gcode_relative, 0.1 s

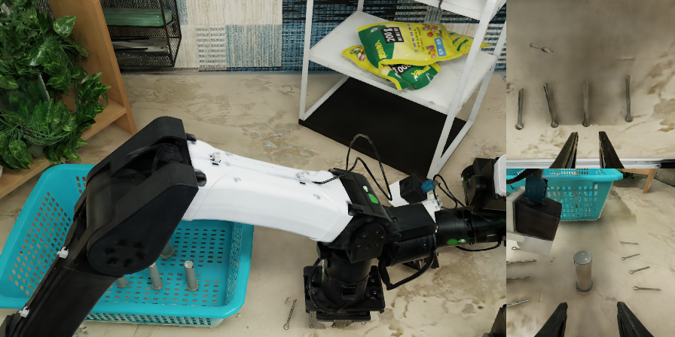R 248 -178 44, 11 93 -36, 99 -12 0, 50. L 113 -105 28, 0 -2 -100, -1 -100 2, 23. Camera -244 0 713, 69 2 -72, 2 -100 -2

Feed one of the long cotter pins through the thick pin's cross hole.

T1 G91 G1 X0.0 Y0.0 Z0.0 A0.0 B0.0 C0.0 S50.0
T2 G91 G1 X0.6 Y-0.2 Z-0.8 A0.0 B0.0 C0.0 S21.7
